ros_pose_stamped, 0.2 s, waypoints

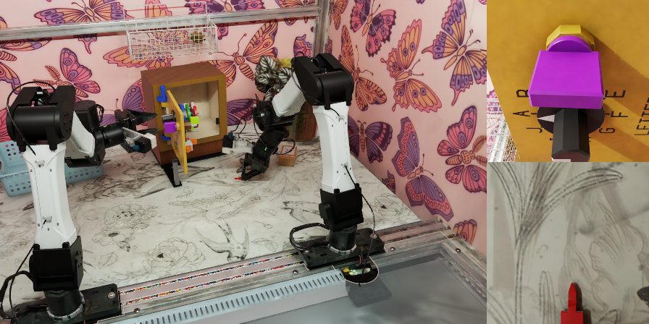R 372 -188 15, 21 45 -87, 91 -42 0, 13. L 403 62 211, 32 -95 1, 1 0 -100, 42. Camera -685 148 715, 82 -26 -51, -30 -95 0
right_pose: {position: {x: 0.3723, y: -0.1881, z: 0.0153}, orientation: {x: -0.815, y: -0.521, z: -0.215, w: 0.137}}
right_gripper: {position: 0.0126}
left_pose: {position: {x: 0.4032, y: 0.0615, z: 0.2105}, orientation: {x: -0.111, y: 0.696, z: -0.699, w: 0.119}}
left_gripper: {position: 0.0417}

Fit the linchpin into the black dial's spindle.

right_pose: {position: {x: 0.3713, y: -0.1858, z: 0.0393}, orientation: {x: -0.825, y: -0.504, z: -0.208, w: 0.148}}
right_gripper: {position: 0.0000}
left_pose: {position: {x: 0.4032, y: 0.0615, z: 0.2108}, orientation: {x: -0.110, y: 0.696, z: -0.699, w: 0.119}}
left_gripper: {position: 0.0418}
